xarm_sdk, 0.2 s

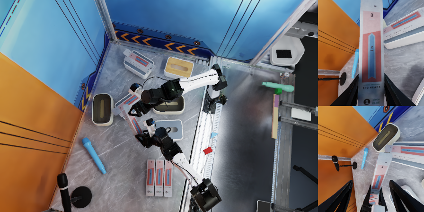R 428 -62 292, 70 31 -65, -28 -71 -65, 79. L 386 39 165, 87 -16 -47, -45 -64 -62, 48. Camera 250 190 1299, 6 -28 -96, -98 -20 0
right.set_servo_cartesian([427.6, -62.1, 292.4, -135.0, -24.1, -43.9])
right.set_gripper_position(723)
left.set_servo_cartesian([386.3, 38.5, 164.9, -127.3, -39.3, -74.8])
left.set_gripper_position(434)

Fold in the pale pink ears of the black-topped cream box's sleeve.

right.set_servo_cartesian([378.5, -63.3, 317.4, -140.4, -31.5, -27.4])
right.set_gripper_position(731)
left.set_servo_cartesian([349.4, 22.8, 179.9, -133.0, -47.1, -90.6])
left.set_gripper_position(332)
